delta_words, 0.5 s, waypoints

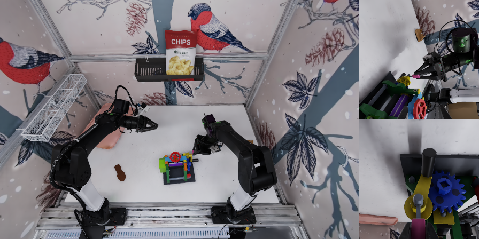R 74 761 411, -51 86 -3, 10 3 -99, 13. L -134 637 488, 93 37 7, 37 -87 -32, 31. Camera 881, -1 77 64, 100 1 0

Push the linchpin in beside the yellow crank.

R left 2 down 14 near 1 tipnear 1 close 13 L right 0 tipaway 0 close 1
